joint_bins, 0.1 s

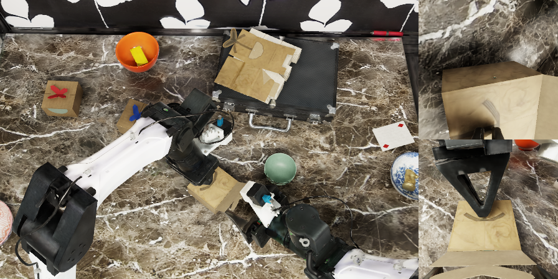R joints 44 82 11 48 -6 -2, 234 -54 76, 59 71 -38, 77 -64 -1, 71. L joints -36 116 88 -57 20 3, 290 22 65, -14 -33 -93, -61 -71 35, 8. Camera -1 -3 939, 40 2 -92, 1 -100 -2

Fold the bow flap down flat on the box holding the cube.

128 132 136 124 128 128 178 128 128 128 128 128 128 20
